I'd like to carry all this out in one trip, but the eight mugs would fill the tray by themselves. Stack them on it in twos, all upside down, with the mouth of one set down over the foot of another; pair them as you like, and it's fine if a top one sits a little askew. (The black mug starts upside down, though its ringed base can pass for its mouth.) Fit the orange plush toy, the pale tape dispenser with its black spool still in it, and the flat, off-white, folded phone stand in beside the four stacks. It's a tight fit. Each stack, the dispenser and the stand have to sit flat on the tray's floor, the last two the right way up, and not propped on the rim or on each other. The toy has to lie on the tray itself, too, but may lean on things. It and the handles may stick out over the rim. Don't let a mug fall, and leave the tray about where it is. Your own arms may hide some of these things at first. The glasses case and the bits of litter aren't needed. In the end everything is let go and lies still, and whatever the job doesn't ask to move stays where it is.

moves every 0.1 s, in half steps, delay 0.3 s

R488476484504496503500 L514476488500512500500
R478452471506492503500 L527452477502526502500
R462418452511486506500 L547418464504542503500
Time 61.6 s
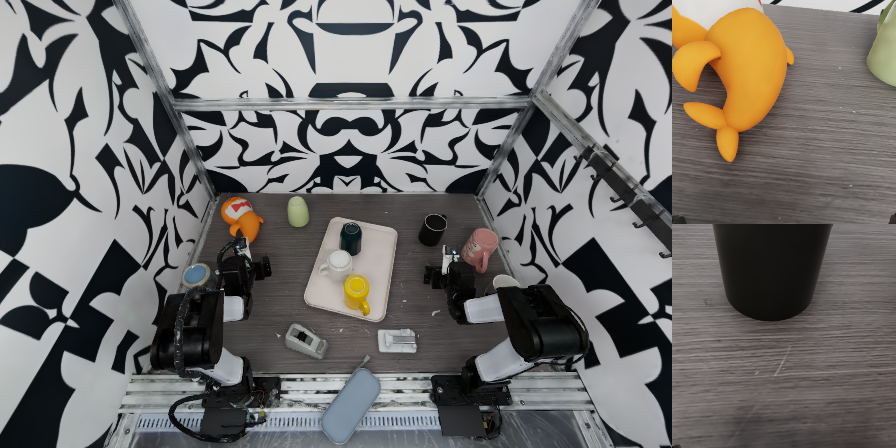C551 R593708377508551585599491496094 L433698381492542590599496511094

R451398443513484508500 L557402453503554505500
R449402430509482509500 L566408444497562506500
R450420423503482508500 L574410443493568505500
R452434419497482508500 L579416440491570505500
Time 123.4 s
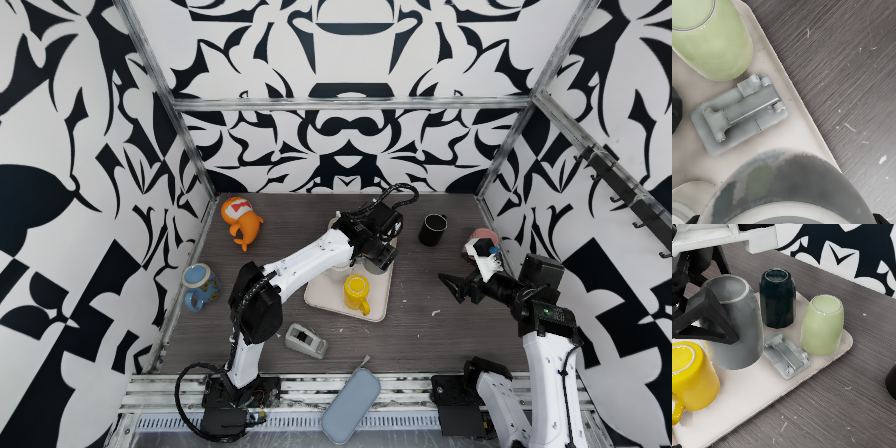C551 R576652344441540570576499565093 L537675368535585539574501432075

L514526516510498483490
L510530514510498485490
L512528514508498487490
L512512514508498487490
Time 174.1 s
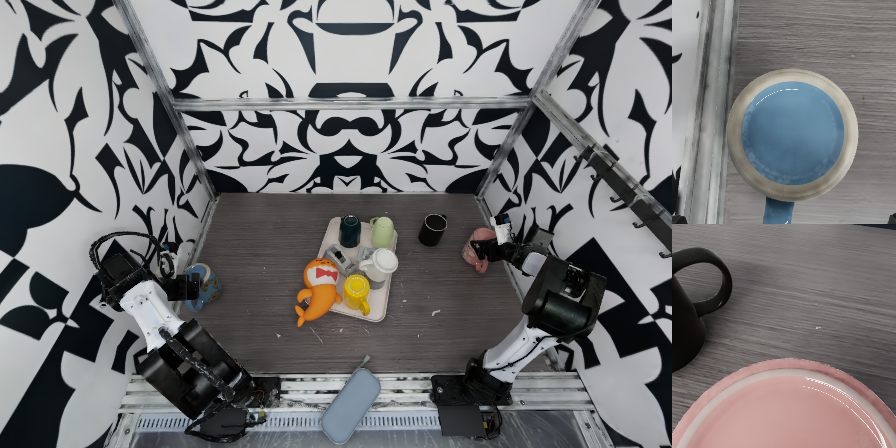C551 R630696395477557579596500528086 L396680347497582557600501505093

R498502498
R500502498
R498500498
hold
R499462504506500497490
R501424508511498495490
R492380511509498495490
R482334514511498495490
R448308529515496496490
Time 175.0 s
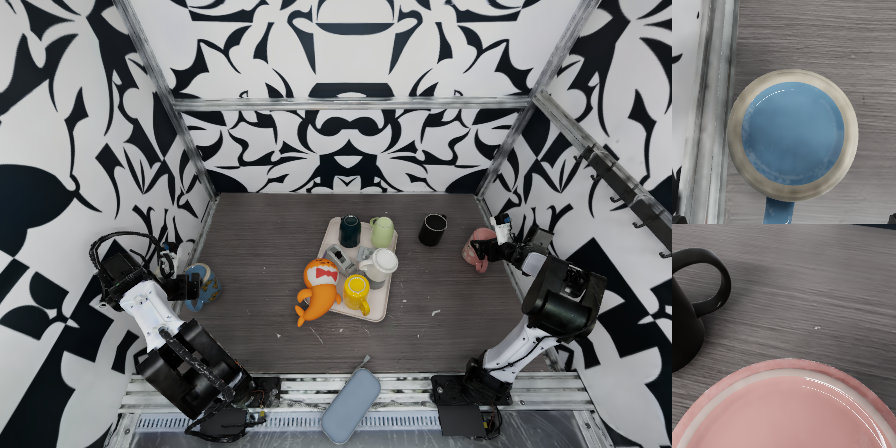C551 R630696395477557579596500527086 L396680347497582557600501505093

R417304535518496498490
R391328532512496502490
R384352525503500506490
R384372521501504506490
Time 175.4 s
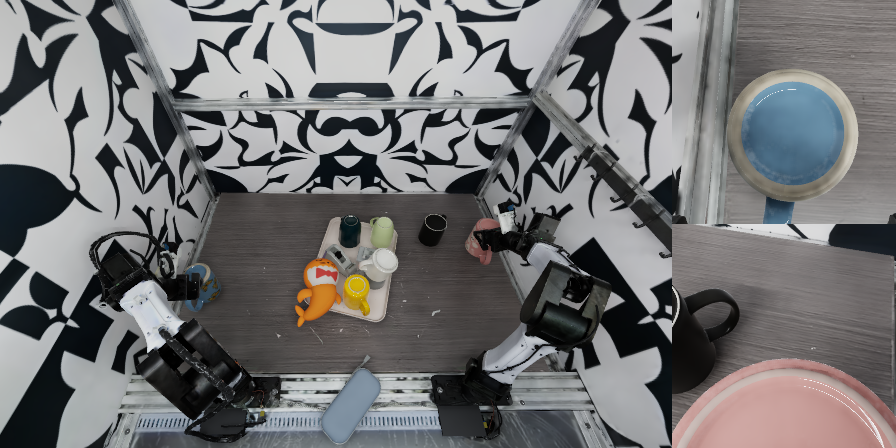C551 R627681397479559578596498527086 L396680347497582557600501505093

R383378516503506506490
R375388513507508505490
R373392515511508506490
R371400515516510504490
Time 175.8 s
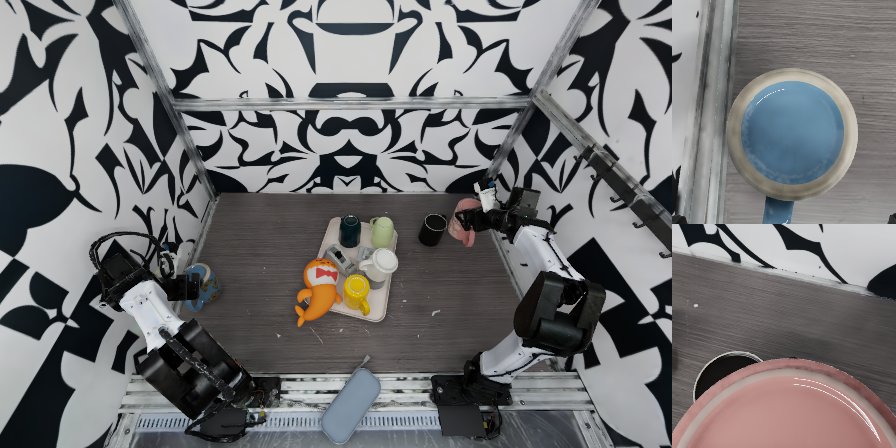C551 R606666403476560576595499531086 L396680347497582557600501505093

R375404517518510504490
R376408521520512505490
R375414525521512507490
R375424531519512507490
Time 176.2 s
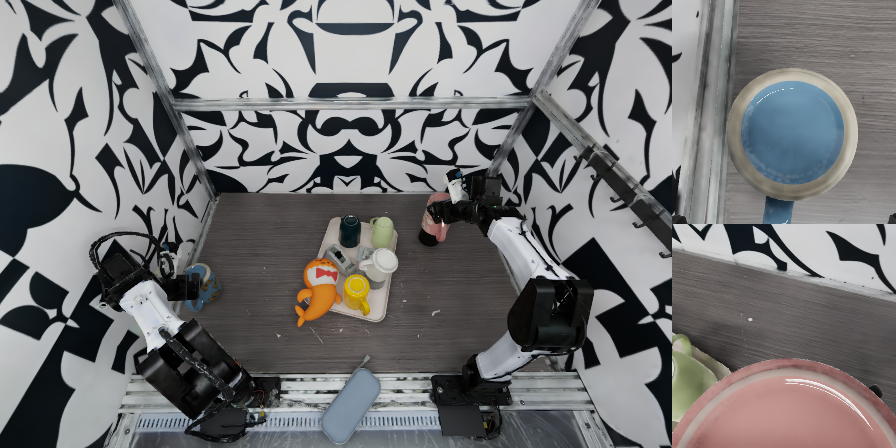C551 R582662404475564573595501532086 L396680347497582557600501505093

R374438533517512508490
R374440535517514508490
R374436533517514508490
R375430531519514509490
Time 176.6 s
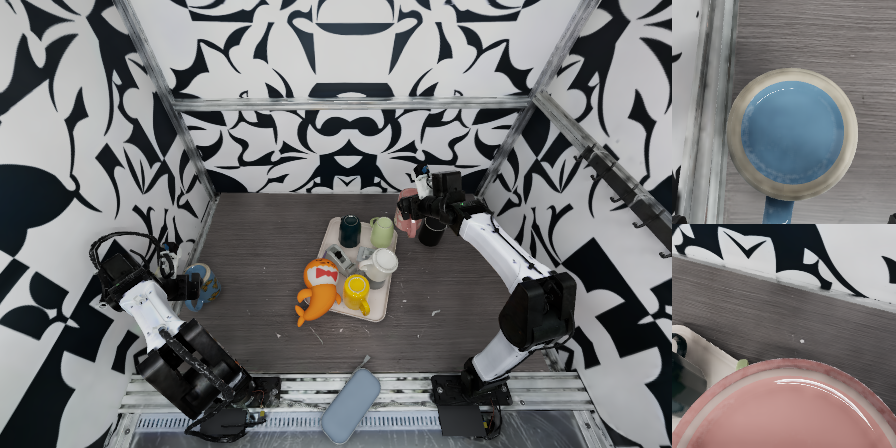C551 R561658405474563573594500533086 L396680347497582557600501505093

R377428532519514511490
R391430528517514510490
R406434526515514510490
R435438521515514510490
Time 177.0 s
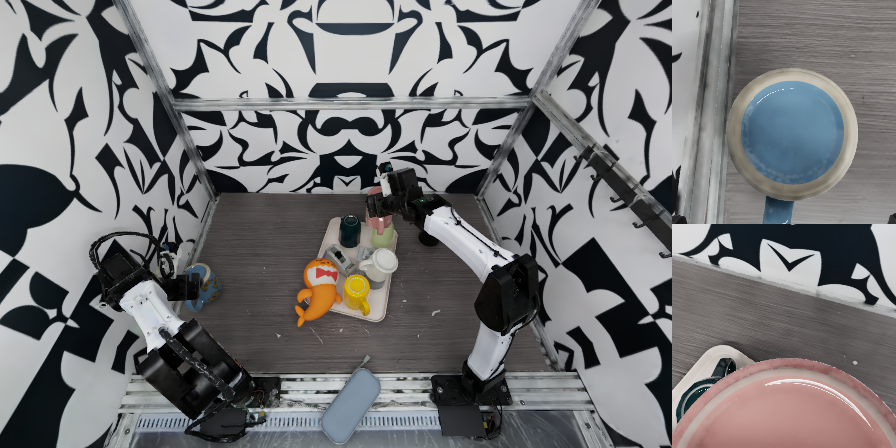C551 R534659408475563573594498533086 L396680347497582557600501505093

R455438518513512510490
R484440514513512508490
R500436514515510508490
R507438511515510508490
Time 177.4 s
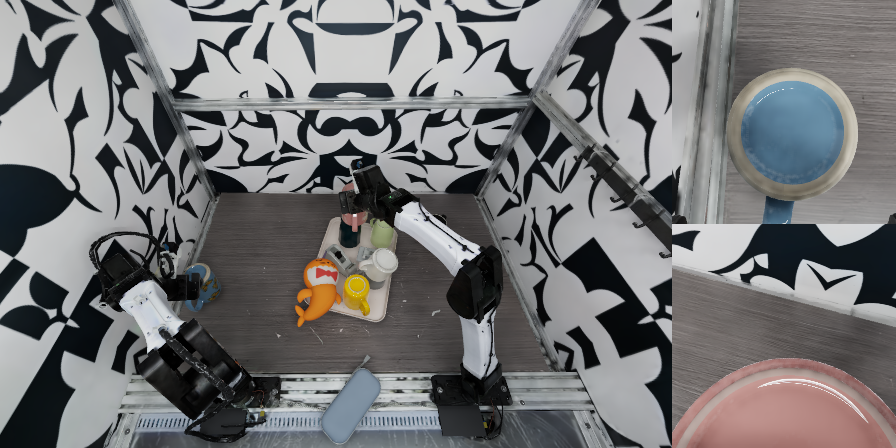C551 R516658410475562574595499532086 L396680347497582557600501505093

R507436511515508510490
R504434513515506510490
R502434512515506510490
R500438512515506510490
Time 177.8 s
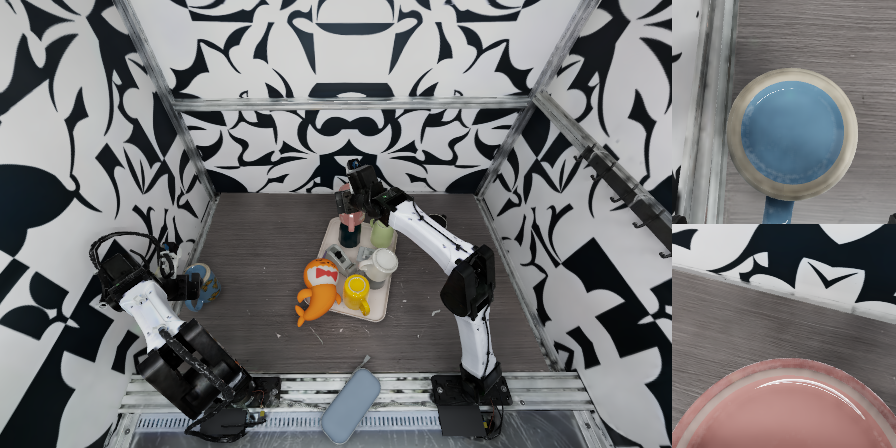C551 R515659411478563575595498530086 L396680347497582557600501505093

R501456508511504508490
R501476504507502505490
R500484502505500505490
R500484500
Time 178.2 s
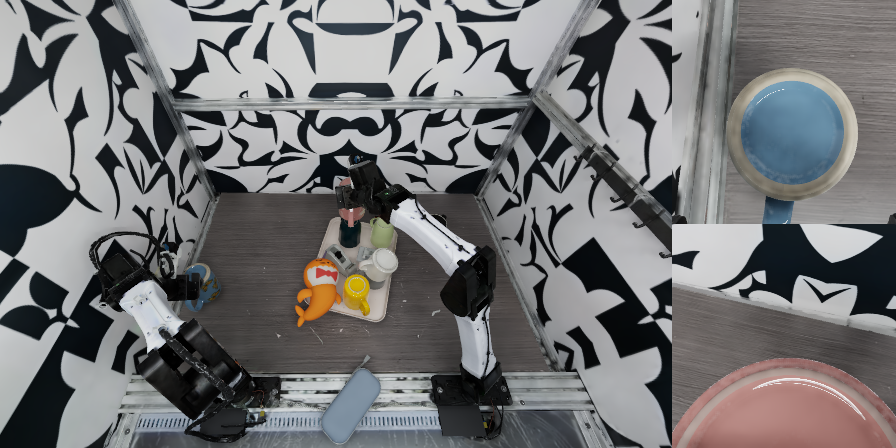C551 R515653412478559578596499528086 L396680347497582557600501505093

R500488500
R502490498
R503494496
R503496494
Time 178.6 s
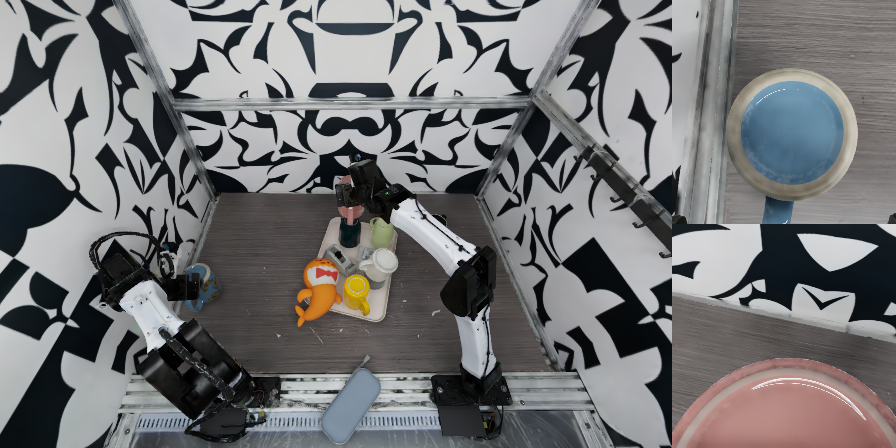C551 R515652413477557579596500528086 L396680347497582557600501505093

R503494494
R503492496
R500490498
R498496498
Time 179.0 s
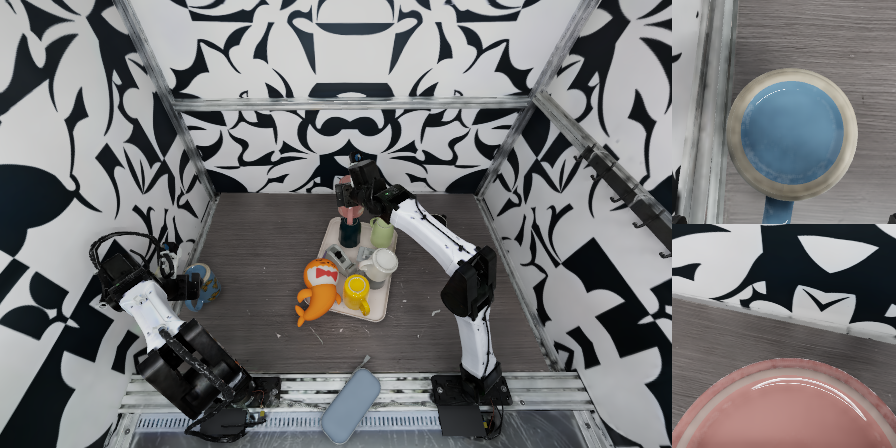C551 R515652413477557579596500528086 L396680347497582557600501505093

hold
hold
hold
R498532502
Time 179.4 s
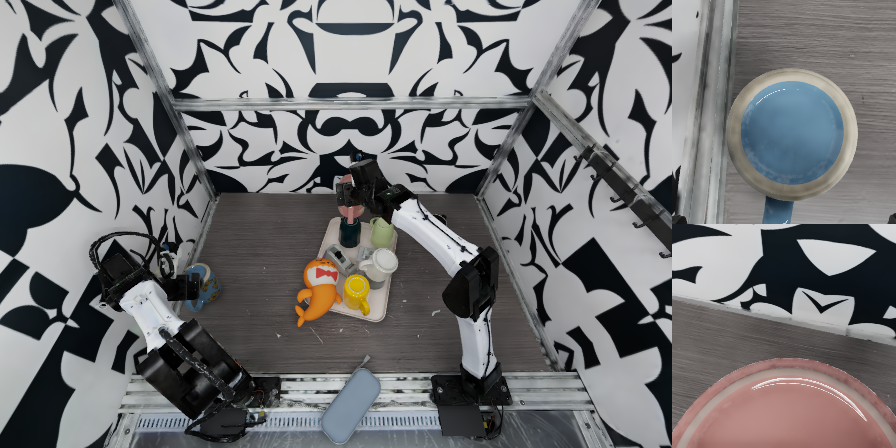C551 R515651412477556579596501528086 L396680347497582557600501505093

R498560502496500499490
R498578502
R495576505
R493548507
R491530507505498505490
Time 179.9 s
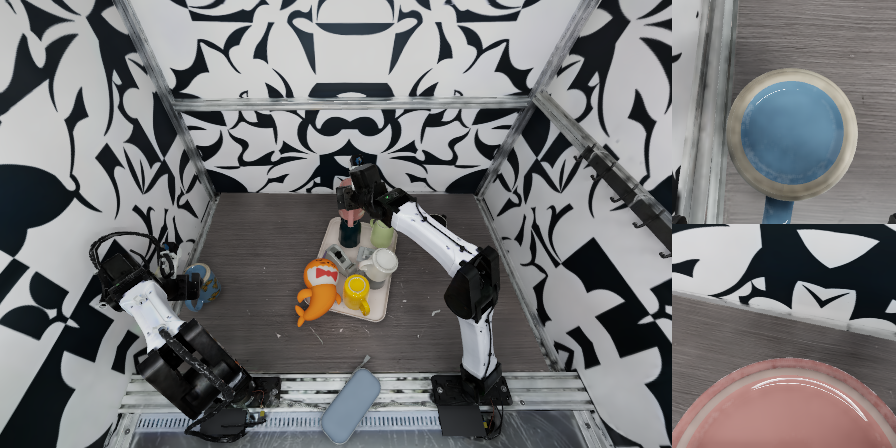C551 R516656412477557579596500528086 L396680347497582557600501505093

R489518509507498505490
R491522507505498505490
R493514505
R493512505
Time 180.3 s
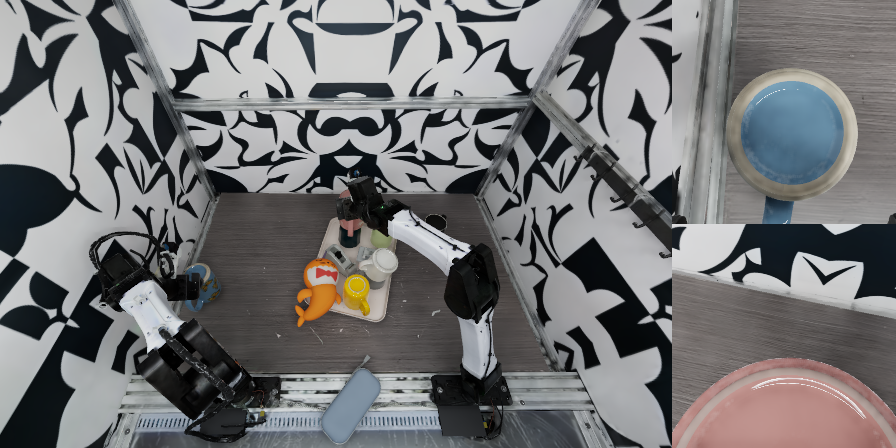C551 R516667412478559578596499528086 L396680347497582557600501505093

R494512503
R494518501
R496522499
R496522501
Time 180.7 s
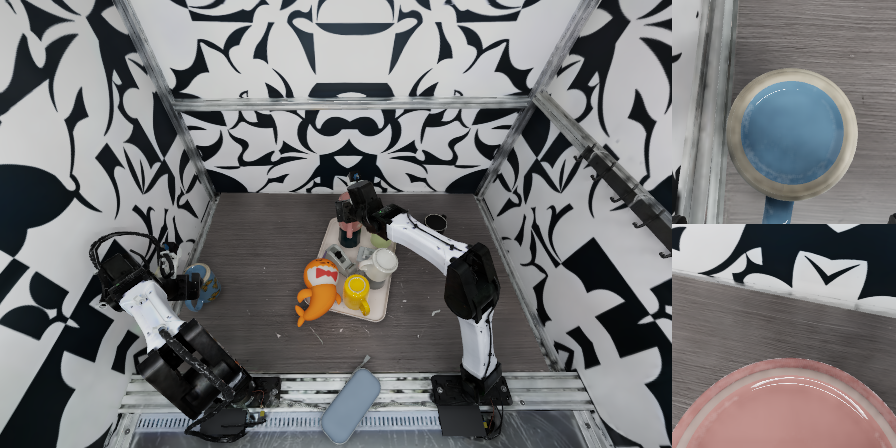C551 R515669412477558579596500528086 L396680347497582557600501505093

R496518501
R494512501
R494510501
R494506503
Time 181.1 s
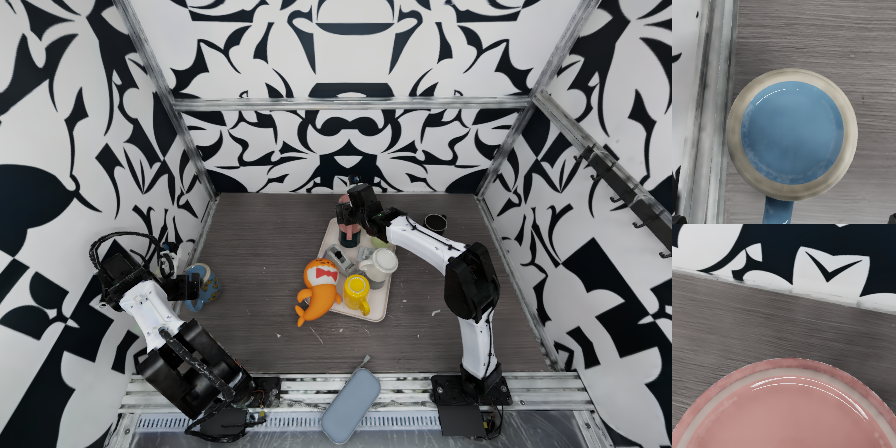C551 R515672412477557579596500528086 L396680347497582557600501505093

R495506503
R495506503
R496506501
R494506501
R496506501
R498506502
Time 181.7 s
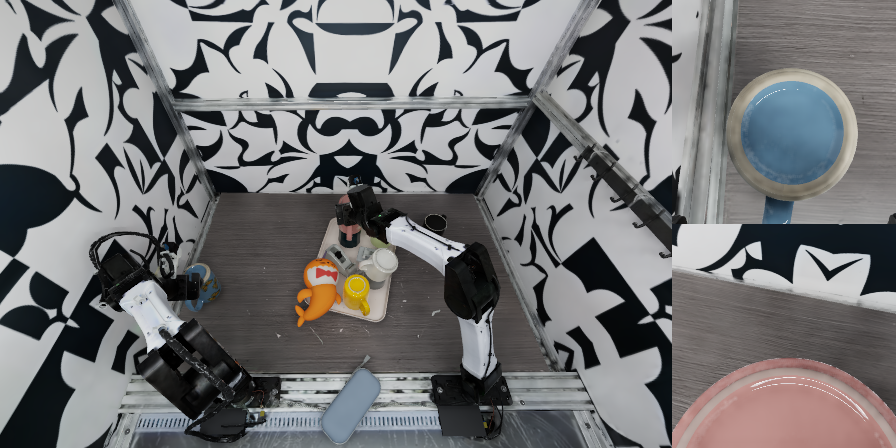C551 R515673412477557579596500528086 L396680347497582557600501505093

R498508502
R498508500
R498508500
R498508500
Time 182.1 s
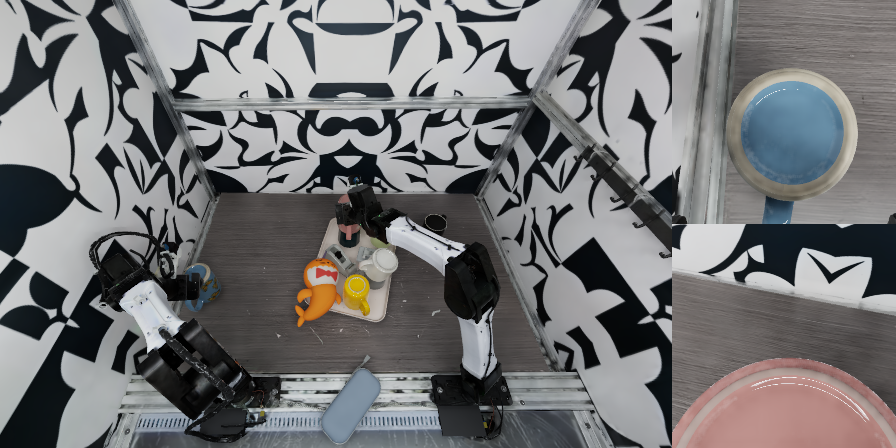C551 R515672412476557579596501528086 L396680347497582557600501505093

R498508500
R500508500
R500508500
R500508500
R500508500
R500508500
R500508500
R500508500
R500508500
R500508500
R500506500
R500504500
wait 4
